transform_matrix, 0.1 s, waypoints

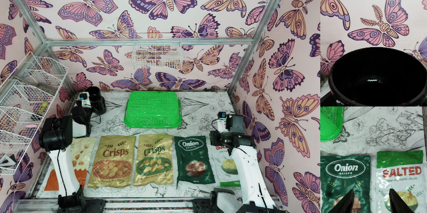R 275 -333 174, 54 0 -84, 1 -100 1, 55. L 574 356 133, 100 -8 1, -8 -100 -1, 94. Camera -112 -54 895, 63 0 -78, -1 -100 0
right matrix: 0.840 0.009 0.543 0.275 0.011 -1.000 0.001 -0.333 0.543 0.005 -0.840 0.174; gripper: 0.055
left matrix: -0.006 -0.083 0.996 0.574 -0.005 -0.997 -0.083 0.356 1.000 -0.005 0.006 0.133; gripper: 0.094

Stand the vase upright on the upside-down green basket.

right matrix: 0.836 0.017 0.549 0.275 0.014 -1.000 0.009 -0.333 0.549 0.001 -0.836 0.174; gripper: 0.056
left matrix: 0.021 -0.078 0.997 0.577 0.002 -0.997 -0.078 0.356 1.000 0.003 -0.020 0.128
